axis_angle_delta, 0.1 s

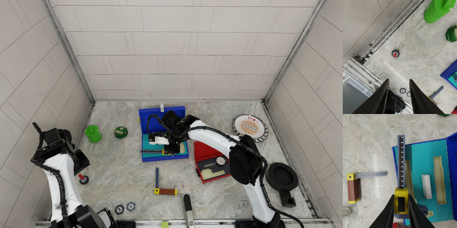R 325 81 94, 2 39 -92, 100 -6 -1, 26. L 195 435 176, 22 17 -96, 71 -71 4, 41. Camera -122 66 886, 65 -1 -76, -1 -100 1

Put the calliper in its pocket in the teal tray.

right position: 1.1 -2.9 1.5; rotation: 0.27 -0.01 0.96 7.3; gripper: 1.9
left position: 0.0 0.0 0.0; rotation: 0.90 0.30 0.30 0.1; gripper: 4.2
